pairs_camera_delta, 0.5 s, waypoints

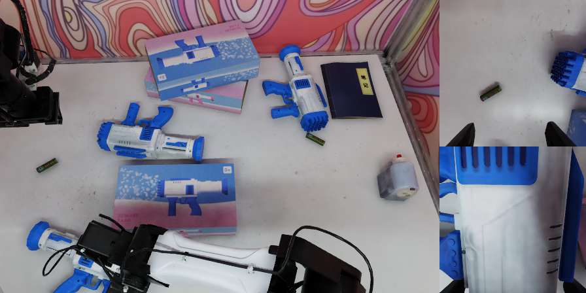R -172 250 731, -28 39 88, 31 -83 47, 86. L -373 -54 755, -3 30 95, 99 -8 6, 65. Camera 795, 2 -49 -87

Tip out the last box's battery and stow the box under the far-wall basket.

R: position x=+37 y=-25 z=-62 rotation rx=+0.4 ry=-2.4 rz=-0.8 grip=+1 | L: position x=+0 y=+0 z=+0 rotation rx=-0.1 ry=+0.0 rz=+0.0 grip=+1
